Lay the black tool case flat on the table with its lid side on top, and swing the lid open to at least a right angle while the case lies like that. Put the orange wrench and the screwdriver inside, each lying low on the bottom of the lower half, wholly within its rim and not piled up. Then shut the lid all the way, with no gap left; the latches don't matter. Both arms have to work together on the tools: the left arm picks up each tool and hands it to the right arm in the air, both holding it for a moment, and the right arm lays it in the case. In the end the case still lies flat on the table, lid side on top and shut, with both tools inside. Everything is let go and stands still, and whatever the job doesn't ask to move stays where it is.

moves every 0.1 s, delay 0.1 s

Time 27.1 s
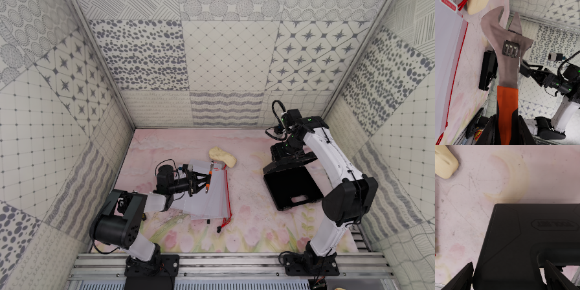C551 R569670373494598519597501525076 L492684356593515533506404526026

R501497499 L506461503519503495490
R501497498 L506462503519503495490
R501497498 L505464503518503495490
R501497498 L503467504516502496490
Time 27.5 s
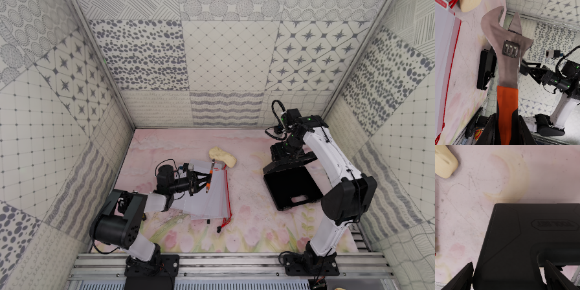C551 R569670373494598518597501525076 L493682356594512531505403523026

R501497498 L501472505514501497490
R501497499 L501479504510500498490
R500497499 L500489503506500499490
R501497499 L500498502
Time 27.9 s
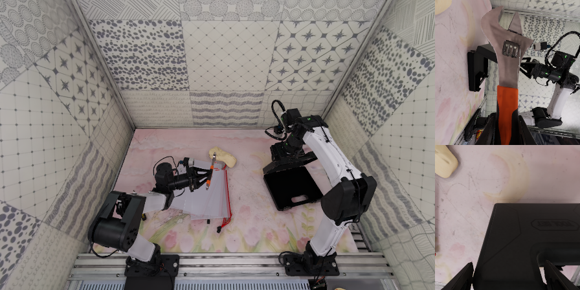C551 R569670373494598518597501525076 L494674357595505531502401511026

R501497500 L499502501
R500497500 L499503501
R500497500 L499503501
R500498501 L499503501
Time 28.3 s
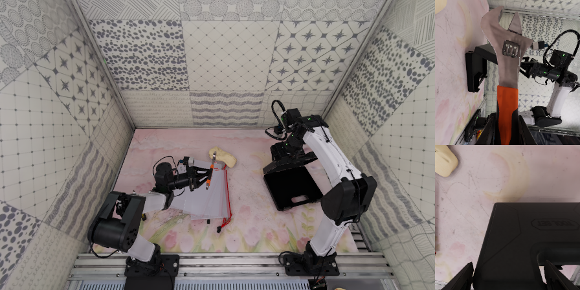C551 R569670373495598517597501525076 L494674357595504531502400509026

L499503501
L500503501
L500503501
L500503501
L500503501
R500499501501500500514 L500503501
R500499500500500500514 L500503501
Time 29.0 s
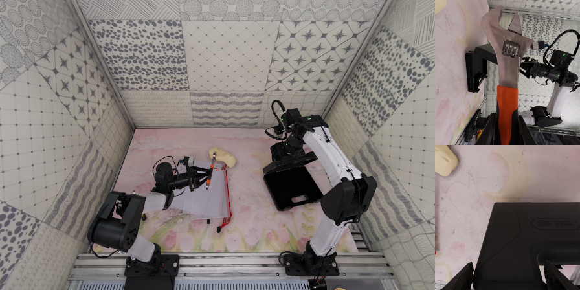C551 R569670373495598517597501525079 L494674357595504531502400509026

R500501499500500500508 L500503501
R500504498 L500503501
R499504497 L500502501
R499504497 L500502501
R501492491503500502500
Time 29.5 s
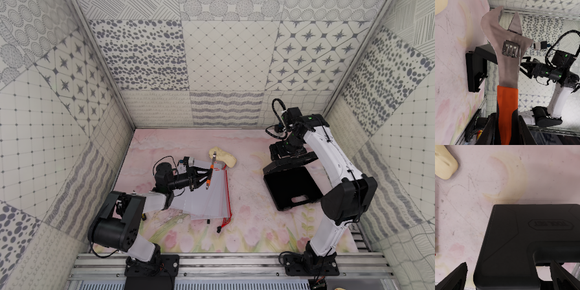C551 R570669373495598519597500525089 L494674357595505531502400510026

R502480486508500503500
R504474478511500504500
R506474475513500504500
R509492473509500503500
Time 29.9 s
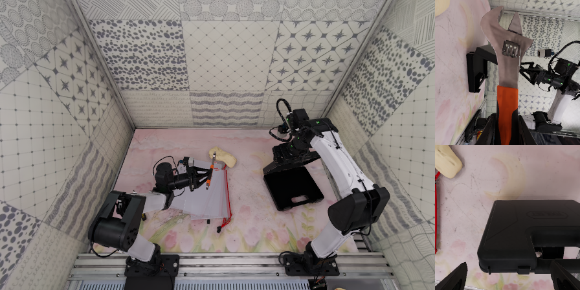C551 R571663367494596526597500525089 L494674357595505531502401510026

R510508473506499502500
R509521477503499502500
R509525480503499502500
R503528499504499502500
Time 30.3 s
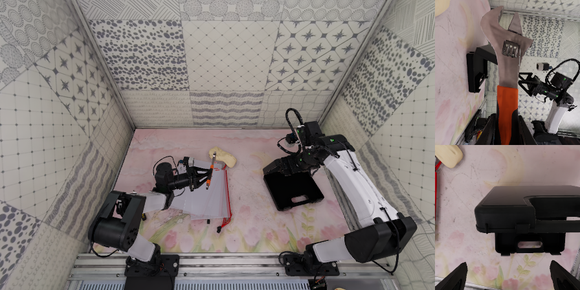C551 R575665355493595531597500524089 L494674357595505531502401510026

R498530515504498502500
R492520534504498501495
R489510544503498501495
R488499550503498501495
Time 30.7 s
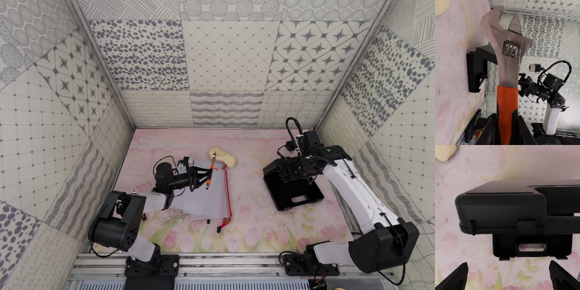C551 R575673356493595532597500524086 L494674357595505531502401510026

R488489551503499501495
R488485549503499501495
R488486546502499501495
R490494535500499501495
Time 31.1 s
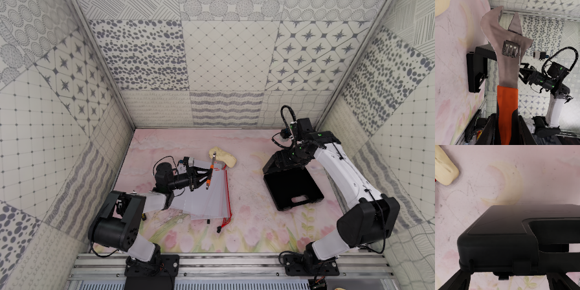C551 R572669371492593535597499524079 L494674357595505531502401510026

R491500526498499500495
R493504518497499500495
R493505516497499500495
R495506511497499500495
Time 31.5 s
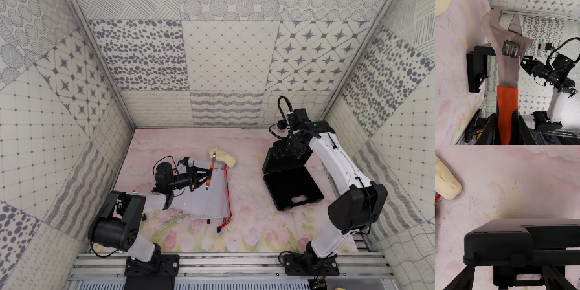C551 R570667379492593536597499524072 L494674357595505531502401510026

R496506507497499500495
R492505490498501507495
R488503475498503513495
R485501463499505519495
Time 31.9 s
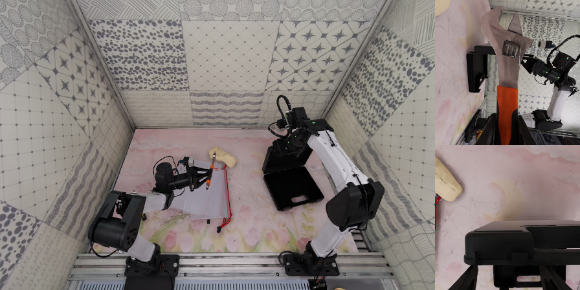C551 R570668379490593534597501523065 L494674357595505531502401510026

R483491460501506522495
R480487464503507525495
R477490467502508526495
R472496472501508528500
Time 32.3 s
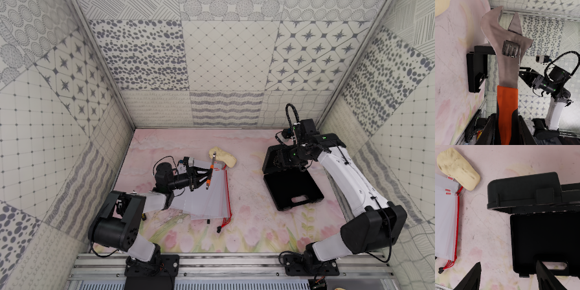C551 R566666364475590535596519518058 L494674357595505531502401510026

R468498478500509529500
R461500487501509530500
R457499493501509530500
R452500501502509531500
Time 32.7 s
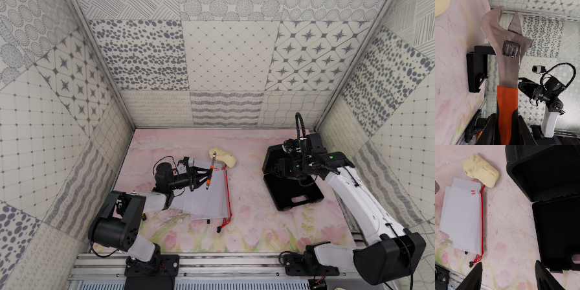C551 R559668353458582538590542508056 L494674357595505531502401510026

R451499507503509531500
R450498511503510532500
R449495513504510532500
R449492515505511532500
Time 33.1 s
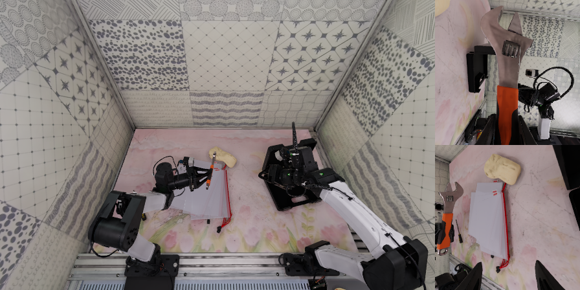C551 R545673351442570542577564499056 L494674357595505531502401510026

R450489516506511533500
R451487516506512533500
R453486517506513533500
R453485518507513533500
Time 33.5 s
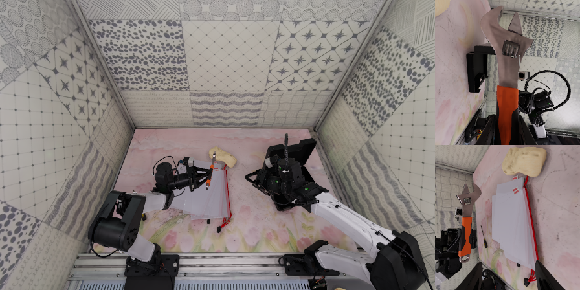C551 R531676350429553547557582492056 L494674357595505531502401510026

R454487519506513533500
R459486518506514531500
R464481517507513529500
R471477516508512527500
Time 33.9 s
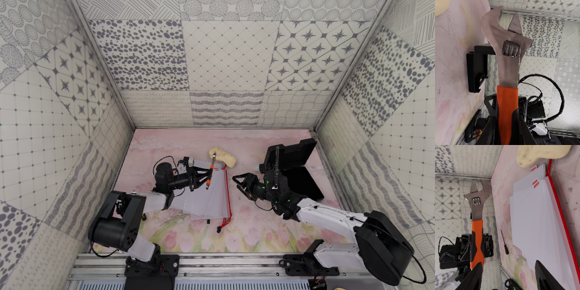C551 R516680351424536553535593487056 L494674357595505531502401510026

R483477515507510521500
R487481513506508518500
R489484510506507515500
R487491507505505513500
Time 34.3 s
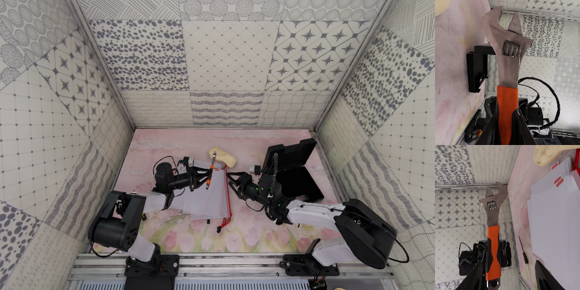C551 R510677353423521561517598488056 L494674357595505531502401510026

R488495504503504511500
R490495505503504510500
R491495504503504509500
R491496504503504509500
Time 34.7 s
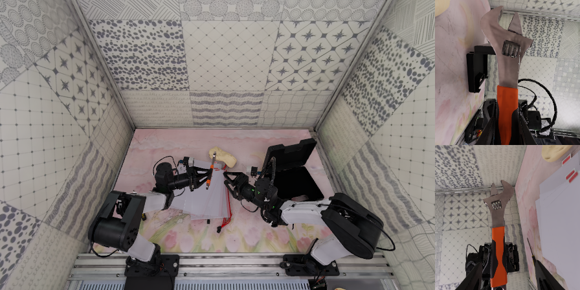C551 R506677354424514563508599489056 L494674357595505531502401510026

R492496504503504508500
R494496504503503506500
R497494504503502505500
R498494504503502504500
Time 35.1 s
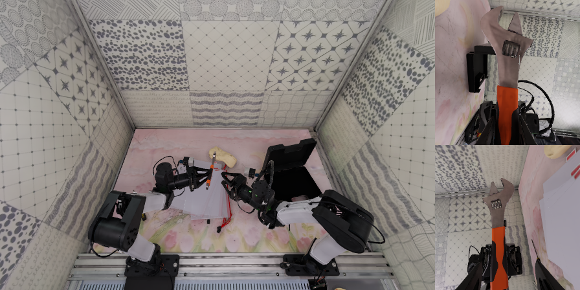C551 R504677354425510565503599489056 L494674357595505531502401510026

R498496503502501503500
R498498503
R498499502
R498499502
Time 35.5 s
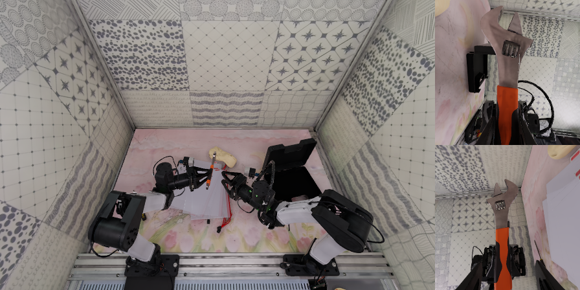C551 R504676354425508566501599489056 L494674357595505531502401510026

R498498501
R499497501
R499498500
R499498500
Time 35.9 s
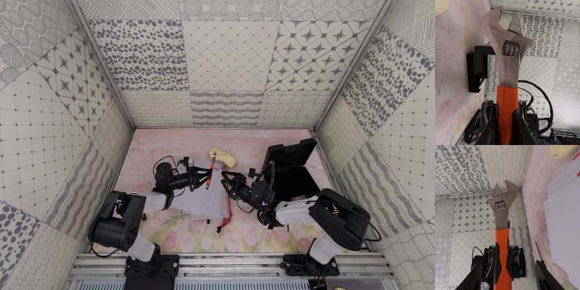C551 R504676355425507566500600490056 L494674357595505531502401510026

hold
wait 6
R494500510500500499490
R488498518501500499490
R488499517501500499494
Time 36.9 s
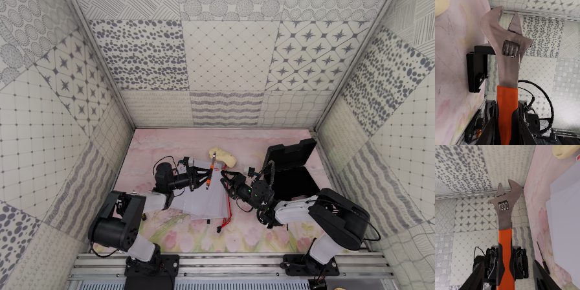C551 R502675356425505566499600491049 L494674357595505531502401510026

R489502515
R492505514
R491504515
R494504512
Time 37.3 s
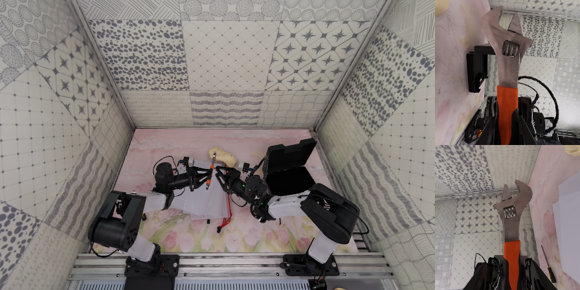C551 R498673361425504566498600492046 L494674357595505531502401510026

R495505509
R495507507499500497500
R494508507499500497500
R494507506499500497500
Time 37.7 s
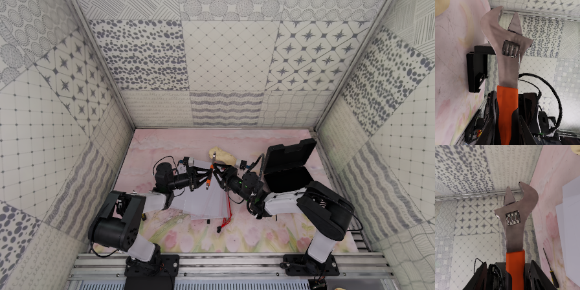C551 R495673363425504566498600492046 L494674357595505531502401510026

R494507505
R494506505
R496506504
R498507502
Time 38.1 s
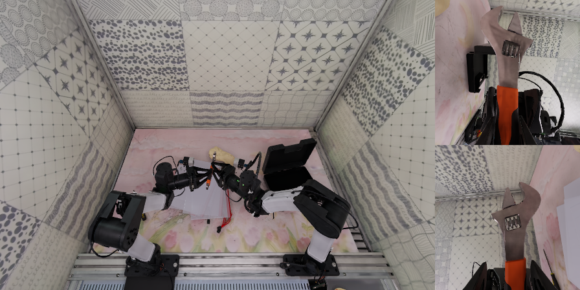C551 R493673365425504566498600492046 L494674357595505531502401510026

R500506501
R500506501
R500506501
R500506501
R500505501
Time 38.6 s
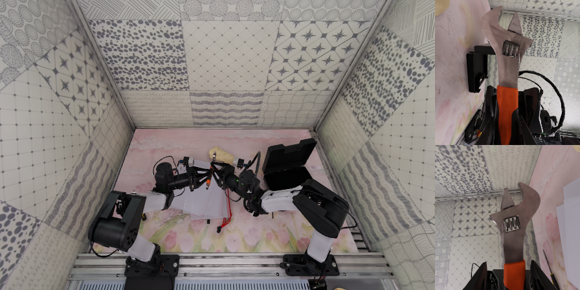C551 R493674365425505566499600492046 L494674357595505531502401510026

R500503501
R500501500
hold
R501500500501500500460
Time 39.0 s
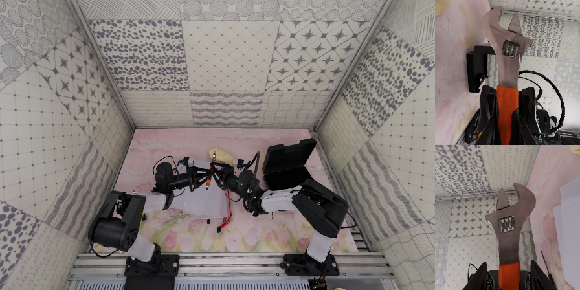C551 R493675366425506566501600491046 L494674357595505531502401510026

R501500500501500500460
R501500500500500500475
R501499500500500501477
R500499500500500500477
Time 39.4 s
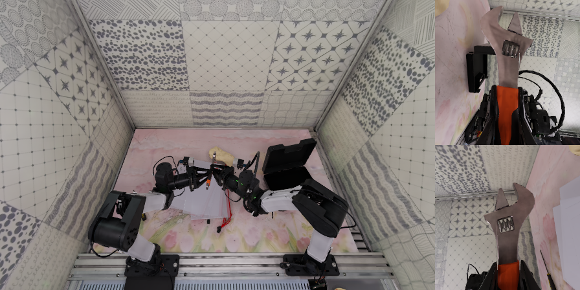C551 R493675366425506566501600491024 L494674357595505531502400510026

R500499500500500500477
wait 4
L499500500500500500524
L500500500500500500524
L500500500500500500522
R500493500502500503490 L500503500
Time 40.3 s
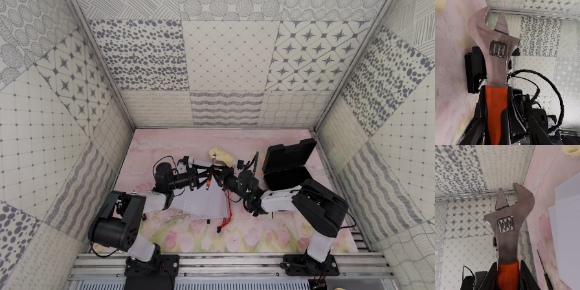C551 R493677365426509566503599489024 L494673357595504531502400508049

R500491500503500503490 L499504500
R500491500503500503490 L499504499
R500491500503500503490 L500504499
R513491493503500503490 L488504497
R526492486502500502490 L475503495
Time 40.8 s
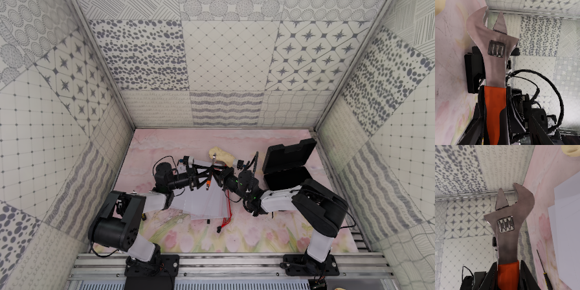C551 R493677365426509566503599490024 L494673357595504531502400508049

R537495481499502498490 L467506490497498506500
R542492482497504496490 L464508485498496511500
R542489485495507493490 L469516477496497516500
R543496487492508489490 L472527476492496520500
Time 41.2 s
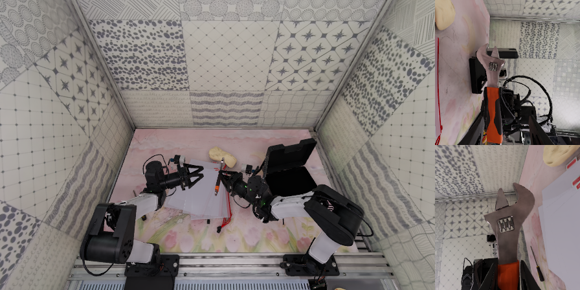C551 R503678360427513567506599487024 L484671356593508535506400505050

R545508487488510485490 L473533477489495522500
R548519488485511481490 L472533477489494523500
R550526487483512479490 L470534476489493524500
R551530486482512478490 L469534475489493525500
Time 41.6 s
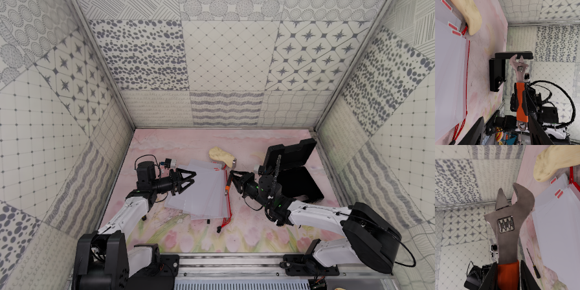C551 R515673356434523572513597481024 L475674351588526540525403508050

R553531484481512478490 L469532474490493525500
R553530483481512478490 L469530474491493525500
R554527483482513478490 L468528474491493525500
R554522484483513479490 L468527475491492525500
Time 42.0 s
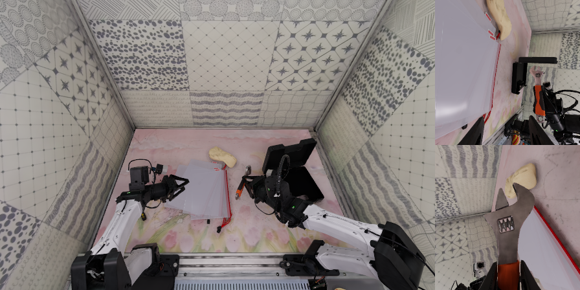C551 R529679352448545573527589465024 L467680346576546545545412515050

R554517486484513480490 L467526475491492525500
R554514487484513480490 L466525475492492525500
R555515489484513480490 L465524475492492525500
R555516489484513479490 L465523476492492525500
